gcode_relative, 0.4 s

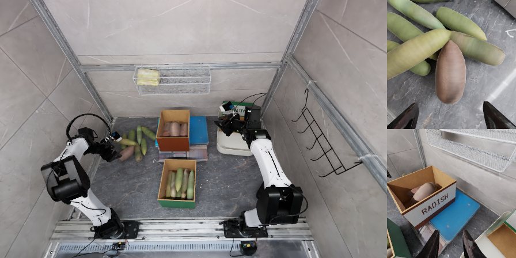R 421 -193 323, 65 67 -37, 72 -69 1, 30. L 384 392 108, 36 -34 -87, -71 -70 -2, 82. Camera -109 -72 913, 63 1 -78, -1 -100 -2

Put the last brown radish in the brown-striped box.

T1 G91 G1 X0.0 Y0.0 Z0.0 A0.0 B0.0 C0.0 S30.3
T2 G91 G1 X1.4 Y0.8 Z0.6 A-0.1 B-0.2 C0.0 S82.5
